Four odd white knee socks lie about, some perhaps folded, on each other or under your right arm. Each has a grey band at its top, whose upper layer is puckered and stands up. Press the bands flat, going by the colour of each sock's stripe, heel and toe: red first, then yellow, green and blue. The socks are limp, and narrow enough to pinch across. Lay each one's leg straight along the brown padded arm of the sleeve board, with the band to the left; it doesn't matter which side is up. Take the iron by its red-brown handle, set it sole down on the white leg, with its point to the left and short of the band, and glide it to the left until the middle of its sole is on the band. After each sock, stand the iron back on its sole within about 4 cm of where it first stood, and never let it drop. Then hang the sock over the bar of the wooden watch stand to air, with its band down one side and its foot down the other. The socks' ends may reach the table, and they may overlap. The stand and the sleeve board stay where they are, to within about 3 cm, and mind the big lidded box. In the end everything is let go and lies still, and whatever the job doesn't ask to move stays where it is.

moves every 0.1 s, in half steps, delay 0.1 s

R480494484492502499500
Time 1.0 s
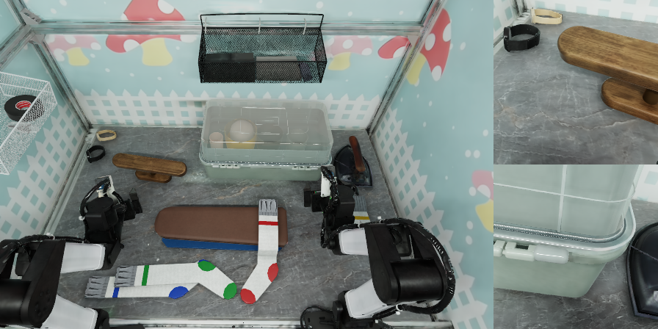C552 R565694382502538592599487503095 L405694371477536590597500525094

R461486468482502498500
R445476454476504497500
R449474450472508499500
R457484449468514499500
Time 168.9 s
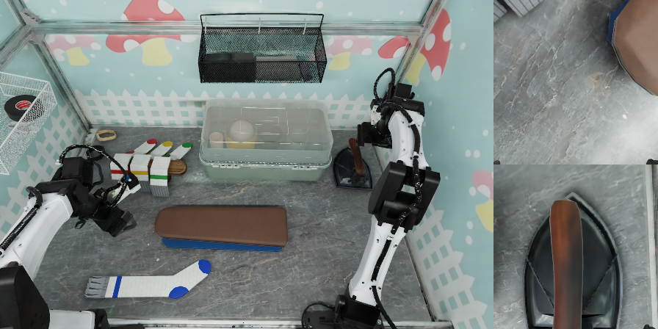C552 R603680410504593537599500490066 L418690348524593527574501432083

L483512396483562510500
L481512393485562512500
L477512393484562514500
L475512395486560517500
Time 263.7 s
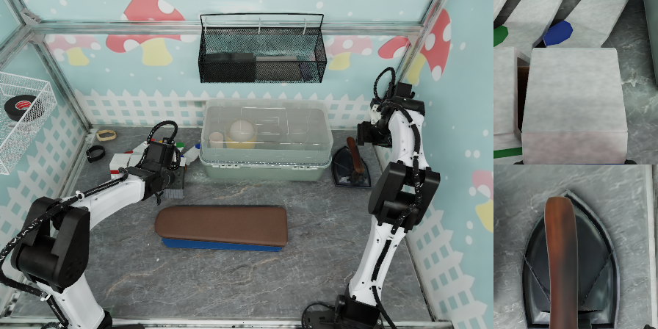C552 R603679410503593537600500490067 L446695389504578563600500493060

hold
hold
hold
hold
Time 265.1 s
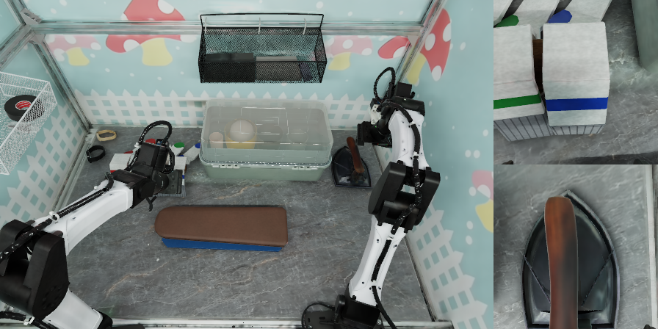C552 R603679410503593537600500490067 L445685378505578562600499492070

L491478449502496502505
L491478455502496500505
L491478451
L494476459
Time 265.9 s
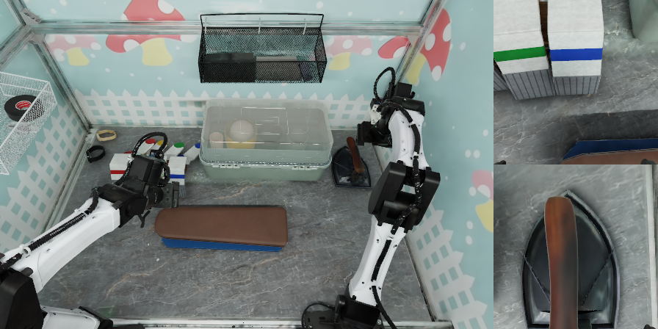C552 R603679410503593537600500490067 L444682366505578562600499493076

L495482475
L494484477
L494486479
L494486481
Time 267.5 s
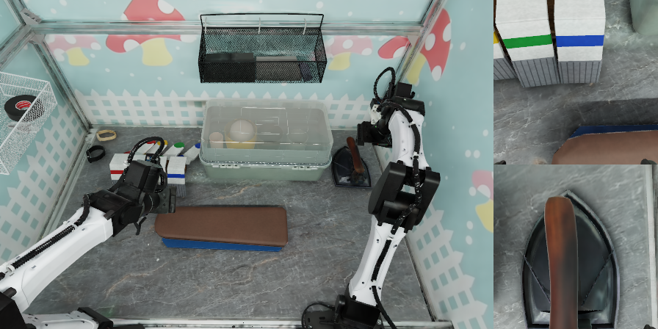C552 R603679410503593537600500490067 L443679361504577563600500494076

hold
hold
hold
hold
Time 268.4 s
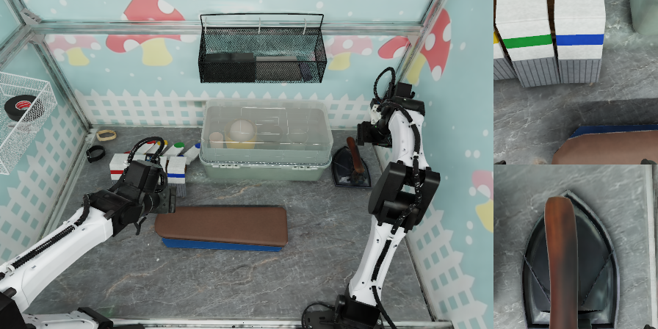C552 R603679410503593537600500490067 L443679361504577563600500494076

done
